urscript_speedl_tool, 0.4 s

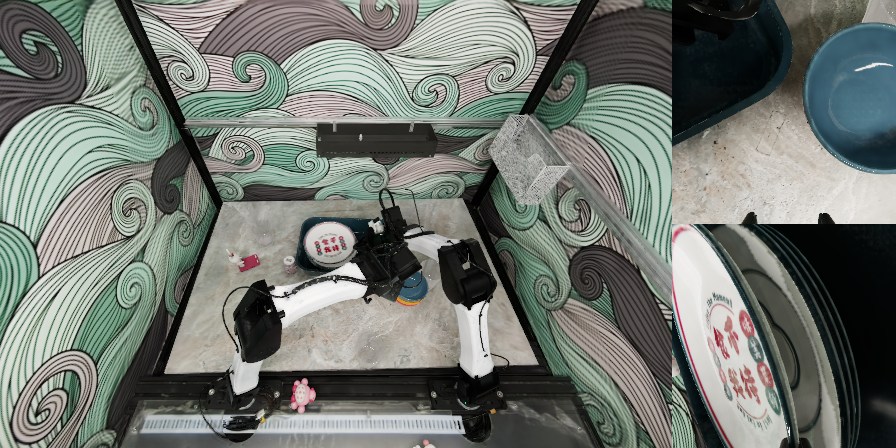R 76 821 583, -75 63 20, 60 78 -18, 4. L 139 720 383, 21 87 45, 86 5 -50, 31. Camera 884, 0 76 65, 100 0 0

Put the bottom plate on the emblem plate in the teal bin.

speedl(in_tool([0.000, 0.000, -0.001, 0.00, 0.00, 0.00]), a=5) # right
rq_move(255) # right
speedl(in_tool([0.000, 0.000, 0.000, 0.00, 0.00, 0.00]), a=5) # left
rq_move(169) # left
